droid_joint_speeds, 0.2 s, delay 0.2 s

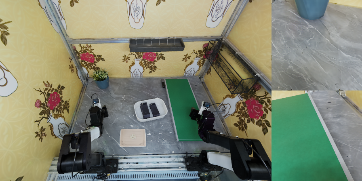R joints -3 71 10 38 11 10, 323 -353 107, 90 -24 -38, -29 -95 -8, 70. L joints 6 79 19 35 -1 -5, 361 340 112, 90 11 -41, 15 -99 7, 46. Camera -119 85 871, 64 0 -77, -2 -100 -2

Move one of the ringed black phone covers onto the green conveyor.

[0.34, -0.07, 0.37, -0.69, 0.11, 0.12, 0.25, -0.16, -0.10, 0.18, -0.54, -0.18, -0.30, 0.79]
